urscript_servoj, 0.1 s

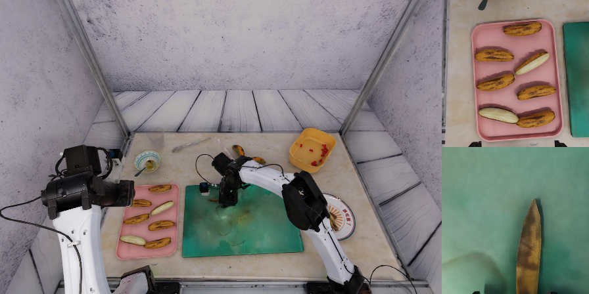R joints 45 135 110 -55 -11 -43, 330 59 30, -2 25 -97, 100 -3 -3, 40. L joints 18 62 84 -84 9 17, 206 348 305, 50 0 -87, 1 -100 0, 45. Camera -133 63 888, 66 1 -75, 0 -100 -1
servoj([0.7801, 2.3592, 1.9117, -0.9682, -0.1935, -0.7549]) # right
rq_move(137) # right
servoj([0.3177, 1.0776, 1.4719, -1.4738, 0.1543, 0.2887]) # left
rq_move(123) # left

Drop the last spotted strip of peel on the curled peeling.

servoj([0.7793, 2.3619, 1.8945, -0.9342, -0.1670, -0.7314]) # right
rq_move(136) # right
rq_move(122) # left
